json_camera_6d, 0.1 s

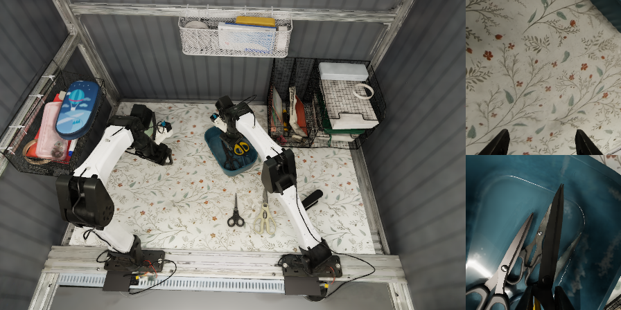R 0 -63 1089, -4 30 95, 66 -71 26, 19. L -257 16 948, 25 41 88, 88 28 -38, 60. Camera 963, 0 -53 -85
{"right": {"position": [0.000, -0.063, 1.089], "rotation": [-0.750, -0.639, 0.170, 0.660, -0.707, 0.255], "gripper": 0.019}, "left": {"position": [-0.257, 0.016, 0.948], "rotation": [0.400, -0.870, 0.289, 0.881, 0.278, -0.384], "gripper": 0.060}}

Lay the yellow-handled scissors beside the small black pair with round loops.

{"right": {"position": [-0.006, -0.081, 1.060], "rotation": [-0.746, -0.657, 0.105, 0.661, -0.714, 0.232], "gripper": 0.012}, "left": {"position": [-0.257, 0.016, 0.948], "rotation": [0.400, -0.870, 0.289, 0.880, 0.278, -0.384], "gripper": 0.061}}
